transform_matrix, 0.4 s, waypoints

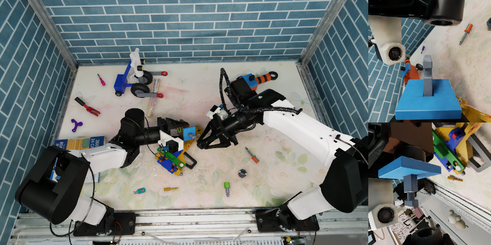R 206 -29 190, -25 77 -58, -19 -63 -76, 30. L 274 30 148, 24 -94 -23, -61 3 -79, 48. Camera -100 31 833, 51 0 -86, -2 -100 -1
right matrix: 0.950 -0.186 -0.253 0.206 0.083 -0.629 0.773 -0.029 -0.302 -0.755 -0.582 0.190; gripper: 0.030
left matrix: -0.753 -0.612 0.240 0.274 -0.327 0.033 -0.944 0.030 0.570 -0.790 -0.226 0.148; gripper: 0.048

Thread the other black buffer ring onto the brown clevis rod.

right matrix: 0.954 -0.175 -0.244 0.220 0.095 -0.593 0.800 -0.015 -0.285 -0.786 -0.549 0.193; gripper: 0.015
left matrix: -0.753 -0.613 0.240 0.274 -0.328 0.034 -0.944 0.030 0.571 -0.789 -0.227 0.148; gripper: 0.034
